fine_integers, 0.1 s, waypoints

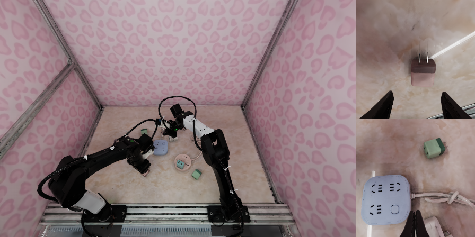R 424 30 89, 4 64 -77, 100 -7 -1, 0. L 211 149 68, 0 1 -100, -55 -83 -1, 66. Camera -114 -64 891, 64 1 -77, 0 -100 -1
42448,3011,8861,-18918,-17576,-6791,0,21133,14921,6844,-30018,9043,47,6572

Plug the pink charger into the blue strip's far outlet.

42410,3054,8882,-18883,-17700,-6683,0,21141,13922,5844,-30055,8957,-62,6558
